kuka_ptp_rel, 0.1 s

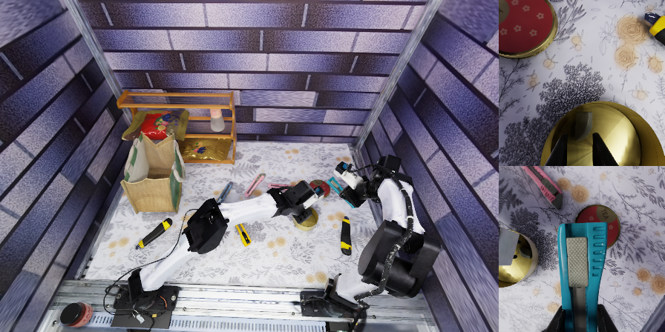R joints -24 88 71 -54 -25 -62, 334 -377 153, 44 26 -86, 64 -76 9, 26. L joints -61 146 125 -31 1 0, 317 -254 43, 29 -55 -78, -88 -47 0, 22. Camera -115 -42 849, 63 3 -77, 3 -100 0

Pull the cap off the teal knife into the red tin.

R: GRIP(0.0)
L: PTP_REL {A1 0.02, A2 -0.40, A3 1.06, A4 -1.44, A5 0.03, A6 -0.01}
L: GRIP(21.8)
